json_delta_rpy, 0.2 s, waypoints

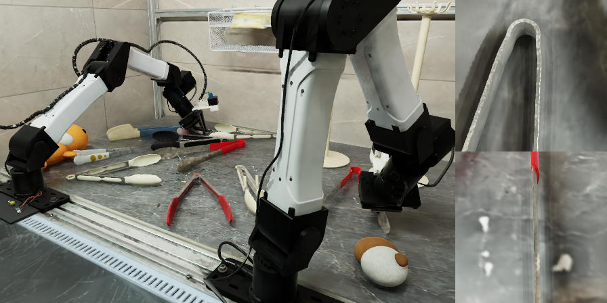R 330 -383 18, 57 27 -78, 40 -91 -2, 4. L 573 227 15, 30 -50 -81, -89 -45 -5, 27. Camera -374 -458 372, 80 49 -34, 53 -85 0

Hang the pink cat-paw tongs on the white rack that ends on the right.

{"right": {"position": {"x": 2.6, "y": 1.0, "z": 2.8}, "rotation": {"roll": 0.5, "pitch": -0.8, "yaw": 0.3}, "grip": 0.00}, "left": {"position": {"x": -0.9, "y": 0.1, "z": -2.9}, "rotation": {"roll": 0.6, "pitch": 0.4, "yaw": 0.1}, "grip": 0.28}}
